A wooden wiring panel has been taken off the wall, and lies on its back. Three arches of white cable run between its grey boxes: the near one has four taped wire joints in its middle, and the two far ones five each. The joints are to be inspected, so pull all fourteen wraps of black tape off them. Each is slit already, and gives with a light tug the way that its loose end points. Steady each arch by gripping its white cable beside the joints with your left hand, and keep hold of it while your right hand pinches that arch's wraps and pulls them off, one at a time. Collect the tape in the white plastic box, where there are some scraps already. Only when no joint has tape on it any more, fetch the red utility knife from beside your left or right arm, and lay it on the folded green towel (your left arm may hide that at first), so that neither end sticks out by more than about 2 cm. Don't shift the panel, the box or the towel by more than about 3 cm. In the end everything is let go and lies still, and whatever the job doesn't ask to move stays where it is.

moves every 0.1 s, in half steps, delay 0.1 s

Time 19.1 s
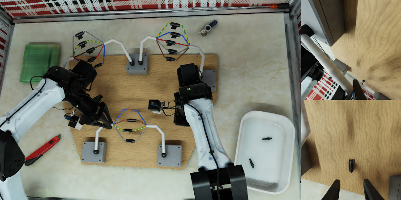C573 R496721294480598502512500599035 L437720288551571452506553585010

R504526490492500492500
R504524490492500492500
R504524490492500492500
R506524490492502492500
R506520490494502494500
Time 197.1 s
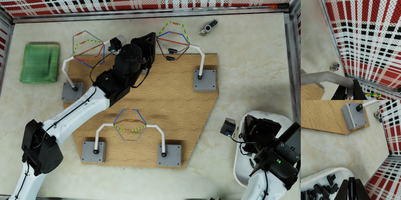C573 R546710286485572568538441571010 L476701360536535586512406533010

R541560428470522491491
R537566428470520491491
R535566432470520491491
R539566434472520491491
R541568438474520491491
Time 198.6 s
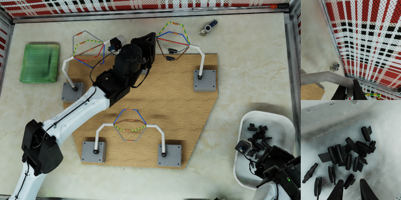C573 R562730264510588546551456574024 L476701360536535586512406533010

R480468497496498506500
R457440522504488508500
R442414547512480509500
R423412568519474515500
R411420574519476523500
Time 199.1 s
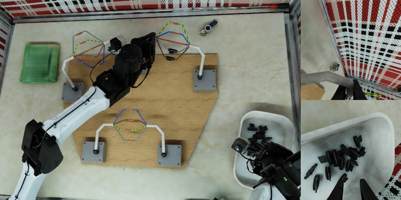C573 R558721268508586551544452575024 L476701360536535586512406533010

R411440570517478525500
R419450566515482523500
R429458559515486521500
R433460561515488519500
R435458567519488517500
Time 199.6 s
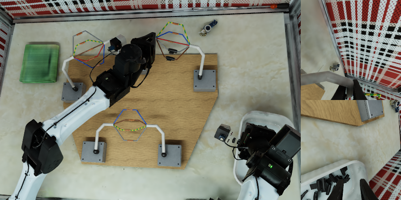C573 R542712281491580559536447577024 L476701360536535586512406533010

R437456571521488515500
R439456575521488513500
R440458577521488513500
R442460577519488515500
R442462577521488515500
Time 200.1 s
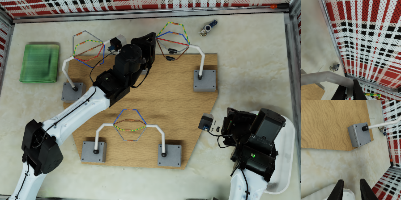C573 R529707292479573565530441575024 L476701360536535586512406533010

R440462579521488515500
R438460579521486513500
R438458583523486513500
R438456583523486513500
R438458581523486515500
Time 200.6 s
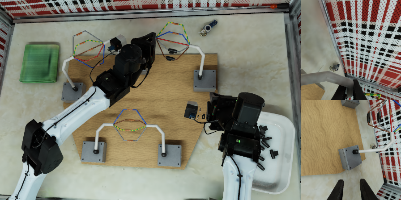C573 R517705304467565569525436572024 L476701360536535586512406533010

R436458583523484515500
R434458585525484515500
R434458583525484513500
R434460583525484513500
R436462583525484515500
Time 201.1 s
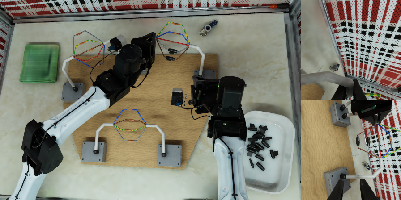C573 R505702318456555571521430568024 L476701360536535586512406533010

R442466579523484513500
R455470564519486511500
R463476556516490509500
R468482550514492509500
R470490547510492508500
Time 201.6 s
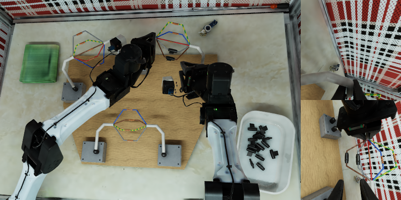C573 R497700329448546572519424562024 L476701360536535586512406533010

R476490539508494508500
R482490535506496506500
R483490531504498506500
R483496531502498506500
R483498529502498506500
